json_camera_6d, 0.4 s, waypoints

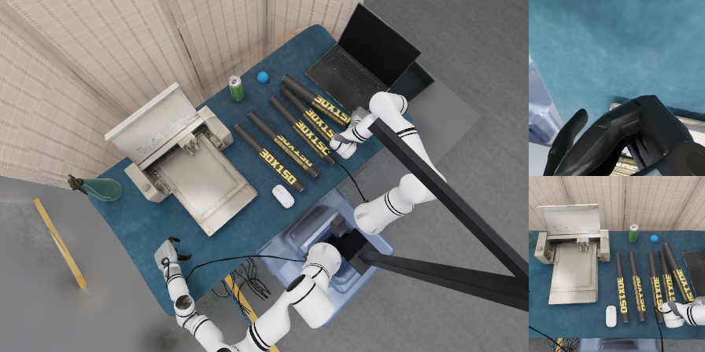R 369 -235 1247, -47 -6 88, 58 -77 26, 48, tips -27 93 121, -37 132 139, -36 83 85, -46 84 66, -63 80 59. L -321 288 1119, 48 -5 88, -69 -63 34, 69, tips 8 83 128, 21 142 144, 23 80 81, 36 84 68, 53 80 60. Camera 1258, 0 -20 -98
{"right": {"position": [0.369, -0.235, 1.247], "rotation": [-0.660, -0.637, -0.398, 0.584, -0.769, 0.260], "gripper": 0.048, "thumb": [-0.027, 0.093, 0.121], "index": [-0.037, 0.132, 0.139], "middle": [-0.036, 0.083, 0.085], "ring": [-0.046, 0.084, 0.066], "little": [-0.063, 0.080, 0.059]}, "left": {"position": [-0.321, 0.288, 1.119], "rotation": [-0.537, 0.773, 0.338, -0.694, -0.632, 0.343], "gripper": 0.069, "thumb": [0.008, 0.083, 0.128], "index": [0.021, 0.142, 0.144], "middle": [0.023, 0.080, 0.081], "ring": [0.036, 0.084, 0.068], "little": [0.053, 0.080, 0.060]}}

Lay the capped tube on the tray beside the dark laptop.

{"right": {"position": [0.385, -0.233, 1.273], "rotation": [-0.560, -0.743, -0.367, 0.721, -0.655, 0.226], "gripper": 0.024, "thumb": [-0.027, 0.093, 0.121], "index": [-0.037, 0.132, 0.139], "middle": [-0.036, 0.083, 0.085], "ring": [-0.046, 0.084, 0.066], "little": [-0.063, 0.080, 0.059]}, "left": {"position": [-0.321, 0.289, 1.119], "rotation": [-0.536, 0.773, 0.338, -0.695, -0.632, 0.343], "gripper": 0.075, "thumb": [0.008, 0.084, 0.128], "index": [0.021, 0.142, 0.144], "middle": [0.023, 0.080, 0.081], "ring": [0.036, 0.084, 0.068], "little": [0.053, 0.080, 0.060]}}
